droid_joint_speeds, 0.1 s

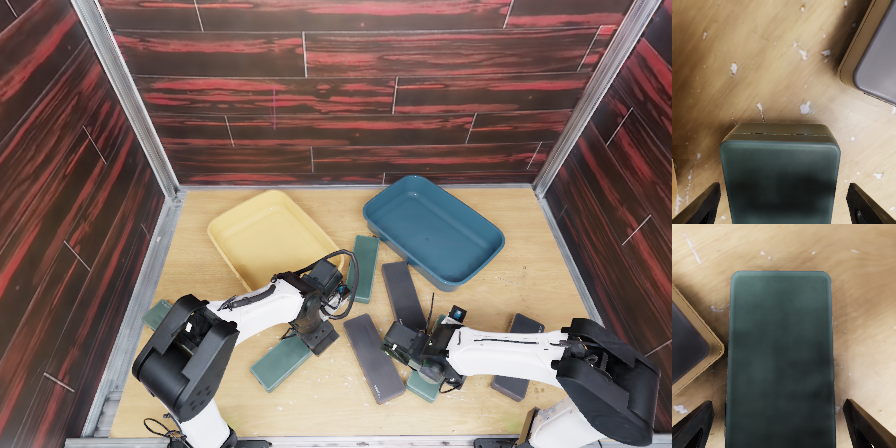R joints 56 91 43 -41 32 89, 203 -159 27, 45 -29 -85, -54 -84 0, 90. L joints -37 96 56 -41 -2 11, 254 126 33, 14 -5 -99, -74 -67 -7, 85. Camera -123 70 896, 63 0 -78, -1 -100 0

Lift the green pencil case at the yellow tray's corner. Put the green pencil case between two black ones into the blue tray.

[0.01, 0.00, -0.03, 0.02, 0.00, 0.01, 0.06, -0.01, 0.02, -0.02, 0.02, 0.00, -0.01, 0.10]
